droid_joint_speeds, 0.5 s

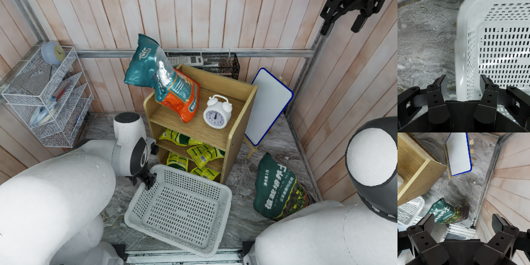R joints 23 -16 -28 -82 -8 68 -68, 408 -417 635, 0 0 -100, 26 -97 0, 85. L joints 19 -34 -57 -166 -39 128 -25, 245 163 130, -15 6 -99, -36 -93 0, 50. Camera -120 -48 890, 63 -2 -78, -2 -100 0

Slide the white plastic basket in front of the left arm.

[0.00, 0.00, 0.00, 0.00, 0.00, 0.00, 0.00, 0.00, 0.06, 0.12, -0.11, -0.03, -0.04, 0.15, 0.01, 0.41]
